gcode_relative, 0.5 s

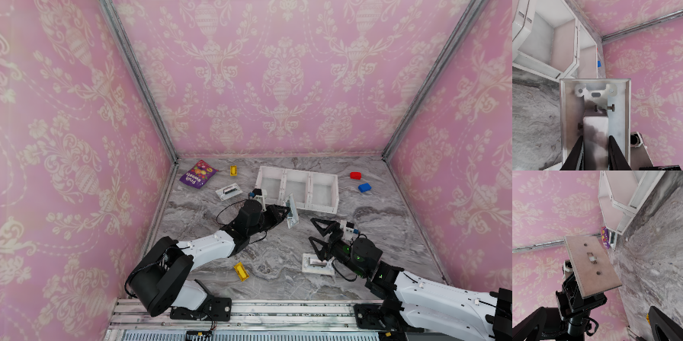R 220 -69 180, 71 67 -20, -23 -4 -97, 93. L 293 24 178, 57 -76 -31, -8 -43 90, 21. Camera -134 88 897, 65 5 -76, 5 -100 -3

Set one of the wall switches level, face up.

T1 G91 G1 X4.7 Y19.3 Z1.5 A3.7 B1.0 C0.1 S93.2
T2 G91 G1 X0.3 Y-0.1 Z0.0 A-9.3 B12.8 C3.8 S0.0
